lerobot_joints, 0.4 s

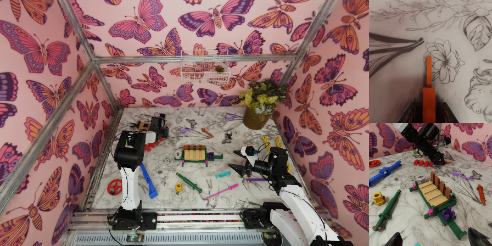R joints -2 46 22 -9 -58 -30, 227 -166 180, 48 83 -28, 87 -50 1, 70. L joints -10 124 73 6 2 2, 527 209 13, 68 -15 -71, -22 -98 0, 32. Camera -120 61 885, 63 1 -78, -1 -100 -2
{"right_j1.pos": -1.7, "right_j2.pos": 46.2, "right_j3.pos": 22.2, "right_j4.pos": -9.0, "right_j5.pos": -57.6, "right_j6.pos": -29.6, "right_grip.pos": 72, "left_j1.pos": -9.5, "left_j2.pos": 124.4, "left_j3.pos": 72.6, "left_j4.pos": 5.6, "left_j5.pos": 2.2, "left_j6.pos": 2.0, "left_grip.pos": 34}

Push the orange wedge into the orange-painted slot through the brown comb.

{"right_j1.pos": -1.7, "right_j2.pos": 46.2, "right_j3.pos": 22.2, "right_j4.pos": -9.0, "right_j5.pos": -57.6, "right_j6.pos": -29.6, "right_grip.pos": 9, "left_j1.pos": -9.5, "left_j2.pos": 124.5, "left_j3.pos": 72.7, "left_j4.pos": 5.7, "left_j5.pos": 2.2, "left_j6.pos": 2.0, "left_grip.pos": 0}
